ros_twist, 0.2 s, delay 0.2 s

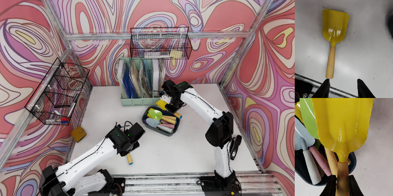R 379 -83 149, 16 -1 -99, 64 -76 11, 20. L 166 175 128, 28 1 -96, 50 -86 14, 42. Camera -102 69 872, 63 1 -78, -1 -100 -2

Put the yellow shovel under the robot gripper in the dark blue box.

right_twist: {linear: {x: -0.033, y: 0.058, z: 0.002}, angular: {x: -0.07, y: -0.01, z: 0.25}}
right_gripper: {position: 0.007}
left_twist: {linear: {x: -0.018, y: 0.026, z: -0.036}, angular: {x: 0.04, y: 0.01, z: -0.09}}
left_gripper: {position: 0.044}
